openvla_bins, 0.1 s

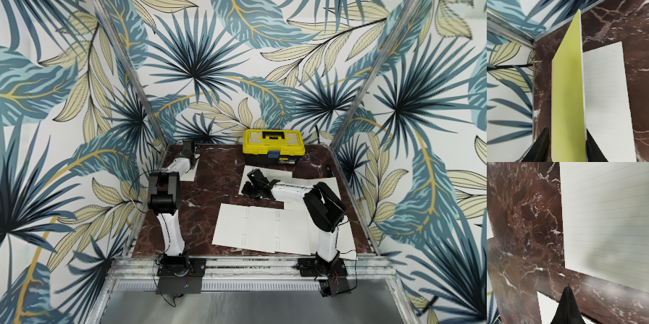R 4 165 973, -52 23 82, 78 52 34, 0. L -340 -8 1052, -42 -2 91, 83 39 40, 34. Camera 906, 1 -63 -78

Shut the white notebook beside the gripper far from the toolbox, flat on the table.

128 128 128 128 128 128 1 132 133 134 128 128 128 109
